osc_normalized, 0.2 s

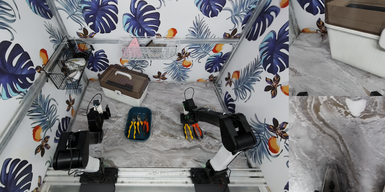R 345 -232 19, 36 -3 -93, 0 -100 4, 27. L 379 338 134, 97 9 -23, 10 -100 0, 63. Camera -134 61 882, 63 0 -78, 0 -100 1

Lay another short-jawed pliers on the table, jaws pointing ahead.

[0.001, 0.002, 0.000, 0.000, 0.000, 0.000, 0.14, 0.000, 0.000, 0.000, 0.000, 0.000, 0.000, -0.37]
